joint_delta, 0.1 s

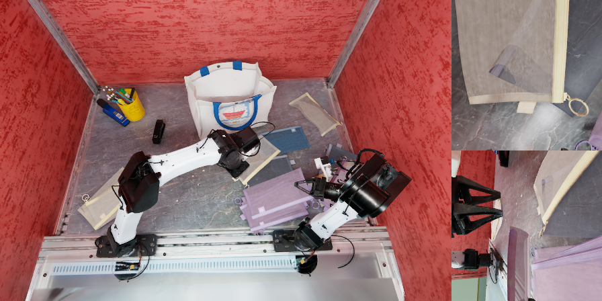R joints -51 101 41 -86 -56 -75, 172 -299 114, 34 88 -33, 10 -38 -92, 2. L joints -58 121 102 -58 -2 -8, 249 -84 100, 14 -17 -98, -76 -65 0, 45. Camera -115 -40 934, 47 -1 -88, -3 -100 -1

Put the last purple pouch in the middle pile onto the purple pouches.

R455524446526517462498 L499483518507495501501
